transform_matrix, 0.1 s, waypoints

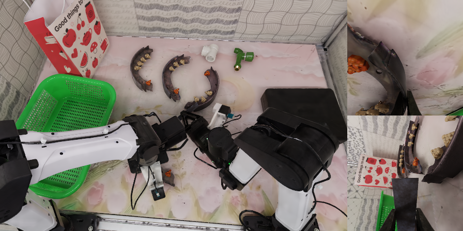R 320 -51 67, 82 53 -22, -4 -33 -94, 26. L 182 66 37, 9 8 -99, -34 94 5, 5. Camera -3 -23 711, 45 2 -89, 1 -100 -2
right matrix: 0.570 -0.041 0.820 0.320 -0.783 -0.328 0.528 -0.051 0.247 -0.944 -0.219 0.067; gripper: 0.026
left matrix: -0.937 -0.339 0.086 0.182 -0.333 0.939 0.082 0.066 -0.109 0.048 -0.993 0.037; gripper: 0.005

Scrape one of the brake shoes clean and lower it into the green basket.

right matrix: 0.725 0.048 0.687 0.305 -0.625 -0.373 0.686 -0.035 0.290 -0.926 -0.240 0.067; gripper: 0.000
left matrix: -0.930 -0.342 0.136 0.191 -0.337 0.940 0.058 0.061 -0.148 0.008 -0.989 0.032; gripper: 0.000
